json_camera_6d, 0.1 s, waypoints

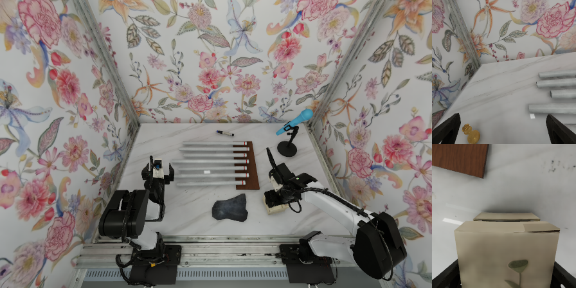R 277 257 849, -4 49 87, 97 -18 14, 87. L -276 105 900, -17 -68 71, 97 3 25, 95. Camera 887, 0 -63 -77
{"right": {"position": [0.277, 0.257, 0.849], "rotation": [-0.230, -0.854, 0.467, 0.972, -0.183, 0.145], "gripper": 0.087}, "left": {"position": [-0.276, 0.105, 0.900], "rotation": [0.192, -0.729, -0.657, 0.967, 0.027, 0.252], "gripper": 0.095}}

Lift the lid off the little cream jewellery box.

{"right": {"position": [0.276, 0.249, 0.844], "rotation": [-0.216, -0.870, 0.443, 0.975, -0.172, 0.139], "gripper": 0.085}, "left": {"position": [-0.276, 0.105, 0.900], "rotation": [0.192, -0.729, -0.657, 0.967, 0.027, 0.252], "gripper": 0.095}}
